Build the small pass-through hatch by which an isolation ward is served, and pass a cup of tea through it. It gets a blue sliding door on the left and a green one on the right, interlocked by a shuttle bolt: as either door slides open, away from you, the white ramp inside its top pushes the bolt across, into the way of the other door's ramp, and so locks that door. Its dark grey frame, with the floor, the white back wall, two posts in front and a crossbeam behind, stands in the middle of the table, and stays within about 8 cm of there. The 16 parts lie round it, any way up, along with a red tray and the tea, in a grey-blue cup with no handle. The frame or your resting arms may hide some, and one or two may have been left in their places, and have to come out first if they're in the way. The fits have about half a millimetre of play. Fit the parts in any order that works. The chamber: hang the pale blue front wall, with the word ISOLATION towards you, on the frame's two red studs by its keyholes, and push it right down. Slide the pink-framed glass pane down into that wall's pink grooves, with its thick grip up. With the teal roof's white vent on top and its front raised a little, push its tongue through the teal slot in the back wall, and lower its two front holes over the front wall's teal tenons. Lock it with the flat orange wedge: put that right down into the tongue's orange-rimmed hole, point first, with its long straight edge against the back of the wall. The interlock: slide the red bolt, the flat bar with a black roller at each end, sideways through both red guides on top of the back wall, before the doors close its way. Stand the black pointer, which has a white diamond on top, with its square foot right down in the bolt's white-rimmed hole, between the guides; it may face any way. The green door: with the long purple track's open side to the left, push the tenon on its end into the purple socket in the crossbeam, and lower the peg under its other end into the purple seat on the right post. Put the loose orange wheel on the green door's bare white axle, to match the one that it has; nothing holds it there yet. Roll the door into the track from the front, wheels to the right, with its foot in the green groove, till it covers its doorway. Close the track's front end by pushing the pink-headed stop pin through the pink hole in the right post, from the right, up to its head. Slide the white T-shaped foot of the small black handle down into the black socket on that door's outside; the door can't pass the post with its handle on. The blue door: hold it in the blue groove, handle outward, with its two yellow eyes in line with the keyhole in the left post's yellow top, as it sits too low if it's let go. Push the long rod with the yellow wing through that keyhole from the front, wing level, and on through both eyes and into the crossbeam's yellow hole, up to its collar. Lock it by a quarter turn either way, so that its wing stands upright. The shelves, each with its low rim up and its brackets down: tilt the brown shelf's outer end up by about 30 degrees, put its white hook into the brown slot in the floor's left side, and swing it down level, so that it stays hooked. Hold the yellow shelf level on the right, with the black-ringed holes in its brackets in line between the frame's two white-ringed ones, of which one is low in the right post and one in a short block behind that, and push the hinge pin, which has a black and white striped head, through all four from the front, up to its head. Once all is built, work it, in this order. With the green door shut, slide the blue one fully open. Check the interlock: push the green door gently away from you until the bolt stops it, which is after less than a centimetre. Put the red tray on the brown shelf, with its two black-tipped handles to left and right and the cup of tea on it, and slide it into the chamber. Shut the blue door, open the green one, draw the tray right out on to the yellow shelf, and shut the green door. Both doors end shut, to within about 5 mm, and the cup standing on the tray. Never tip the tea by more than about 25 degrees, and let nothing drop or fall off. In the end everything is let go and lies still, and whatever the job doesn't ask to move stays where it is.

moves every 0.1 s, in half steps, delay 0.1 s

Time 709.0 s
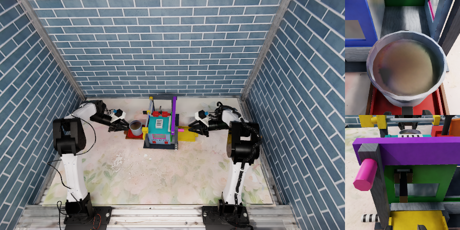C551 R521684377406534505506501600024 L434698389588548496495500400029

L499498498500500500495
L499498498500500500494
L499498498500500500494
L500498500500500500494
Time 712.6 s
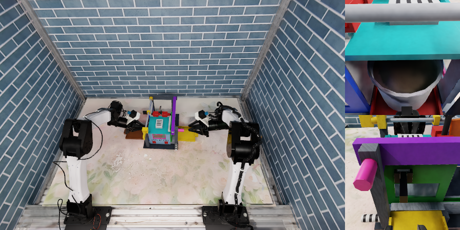C551 R521684377406534505506501600024 L460698387595531495495500400009

L540496497
L532496499
L529496500
L525498497
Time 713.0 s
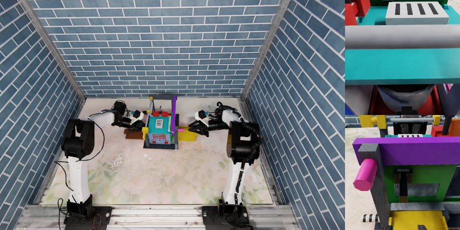C551 R521684377406534505506501600024 L464698387595530495495499400009

L527498497
L528498494
L531500495
L526500495
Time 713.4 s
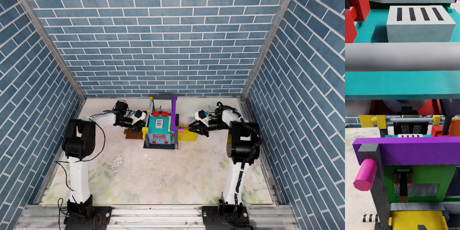C551 R521684377406534505506501600024 L466698387595530495494500400009

L520500495
L514500496
L509500496
L509500496
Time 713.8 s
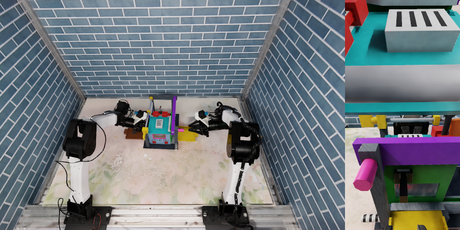C551 R521684377406534505506501600024 L468698387595530494494499400009

L509500496
L509500496
L507500497
L503500497
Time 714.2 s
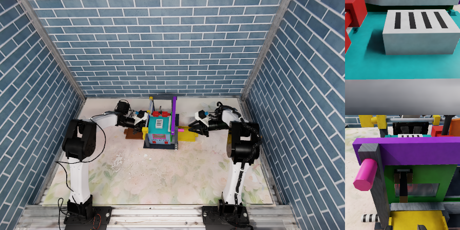C551 R521684377406534505506501600024 L469698387595532495495500400009

hold
hold
hold
L497500499500500500516
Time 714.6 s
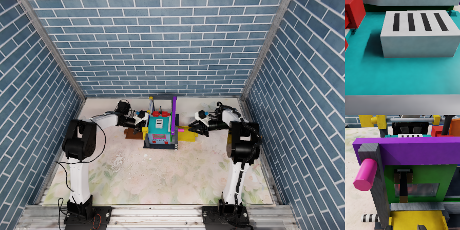C551 R521684377406534505506501600024 L469698387595532495495500400009

L497500499500500500516
L498498501502500499510
L495492509
L494492511505498498500
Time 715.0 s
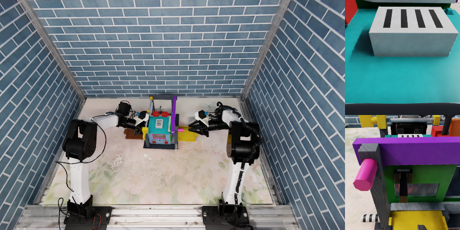C551 R521684377406534505506501600024 L470699385594532494494498400024

L494492511505498498500
L485492511506498499500
L472492511
L456492509
L443490510
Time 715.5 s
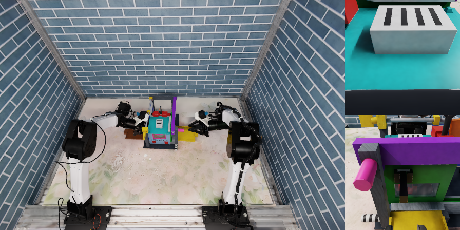C551 R521684377406534505506501600024 L467699385594533495495499400024

L434482510
L430476505
L425470508495498498517
L422470511488492499517
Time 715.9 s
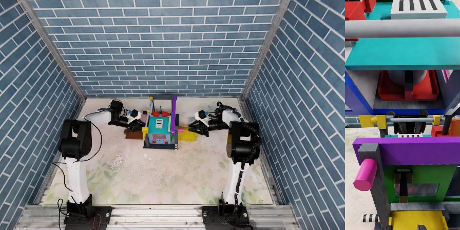C551 R521684377406534505506501600024 L456695389594534499497503400031

L440480508484492498509
L447484519486488504500
L452484535493486510500
L457488541497484512500
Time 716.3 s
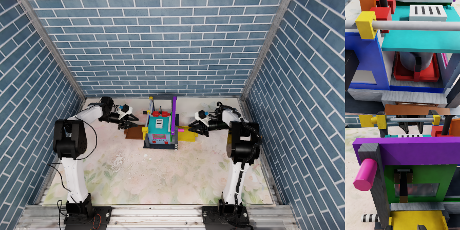C551 R521684377406534505506501600024 L447689392593536504503502400040

L469476558497480517500
L487462568495478518500
L503460565494482516500
L511478550488484512500
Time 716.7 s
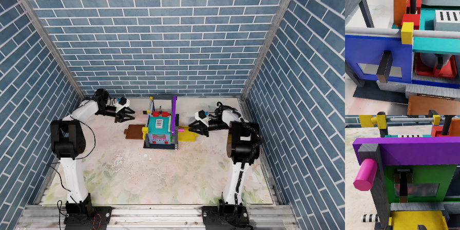C551 R521684377406534505506501600024 L443678403589542516514509401040

L512514526482488508500
L509538509478494505500
L502544505482496504500
L499538507486496502500
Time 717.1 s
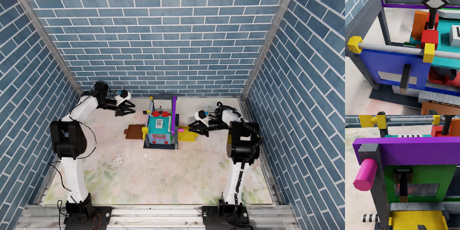C551 R521684377406534505506501600024 L445678404588545516516504401040

L499530507490498502500
L501526506492498501500
L501524506494500501500
L500516504
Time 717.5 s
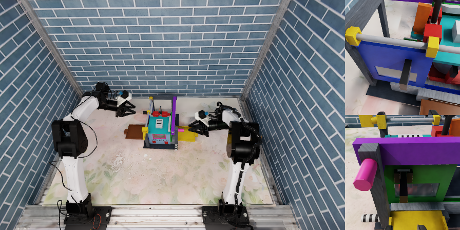C551 R521684377406534505506501600024 L444681405587546515517500402040

L501504502
hold
L502494499
L502494499
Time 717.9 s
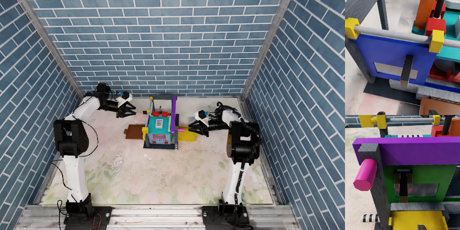C551 R521684377406534505506501600024 L445682405587546515517500401040

L502496499
L502496499
L500496500
L502496499
L502496499
hold
L514504502
L526510504
L543520507
L545530508
L541534508
L522528510
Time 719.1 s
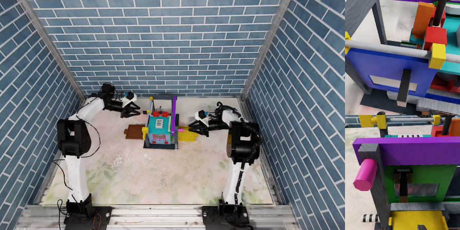C551 R521684377406534505506501600024 L453683405588545514515501401040

L514528511
L511530510499494503500
L515532509
L516532506
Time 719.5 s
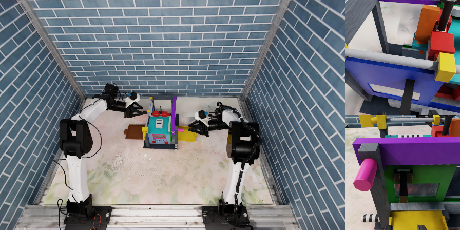C551 R521684377406534505506501600024 L455685407588546515516501401040

L511526506
L510528507
L509532505
L511534506
